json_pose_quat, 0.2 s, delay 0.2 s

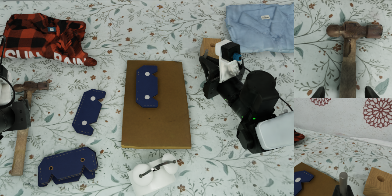R 427 -157 117, 88 47 -13, 47 -88 -1, 7. L 311 323 54, 56 9 -83, 12 -99 -2, 53. Camera 3 -1 696, 48 -1 -88, 0 -100 1
{"right": {"position": [0.427, -0.157, 0.117], "rotation": [0.162, -0.729, -0.180, -0.641], "gripper": 0.007}, "left": {"position": [0.311, 0.323, 0.054], "rotation": [0.029, -0.954, -0.056, -0.294], "gripper": 0.053}}

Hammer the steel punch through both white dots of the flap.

{"right": {"rotation": [0.162, -0.728, -0.179, -0.641], "gripper": 0.000}, "left": {"position": [0.316, 0.318, 0.022], "rotation": [0.012, -0.950, -0.034, -0.309], "gripper": 0.052}}
